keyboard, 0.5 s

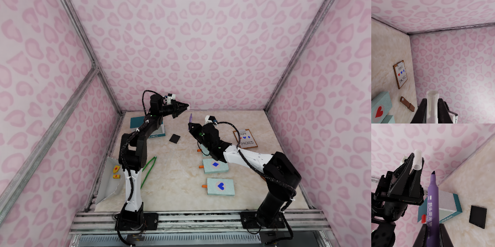R 27 664 534, -50 23 83, 46 89 3, 14. L 3 635 652, 95 7 32, 10 -99 -8, 14. Camera 893, 0 77 64, 100 0 0

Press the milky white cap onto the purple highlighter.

R> f1 w1 x14 L> x14
